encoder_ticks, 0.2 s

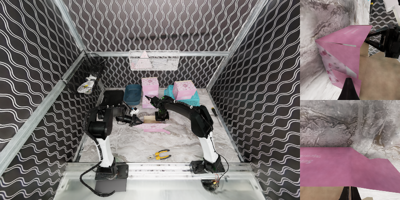R joints 40 126 104 -70 0 42, 321 -38 54, -4 -2 -100, -5 -100 2, 2. L joints -6 118 64 -42 68 7, 309 121 60, -12 -92 -38, -8 -38 92, 0. Camera -60 72 799, 63 -3 -78, -5 -100 0
2501,3487,3232,1257,2047,2531,2,1984,3387,2779,1575,2819,2133,0

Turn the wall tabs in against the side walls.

2501,3487,3232,1257,2047,2531,0,1995,3408,2793,1542,2818,2152,0
